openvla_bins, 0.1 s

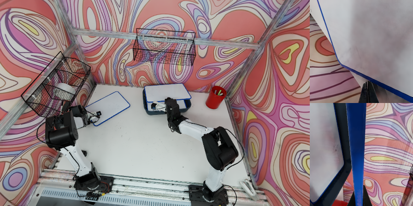R 92 -25 910, -2 -59 81, -1 -81 -59, 6. L -505 100 1018, -33 -8 94, 26 95 17, 0. Camera 881, 3 -63 -78

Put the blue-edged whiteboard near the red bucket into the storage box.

128 128 128 128 128 128 0 128 129 130 128 129 128 0
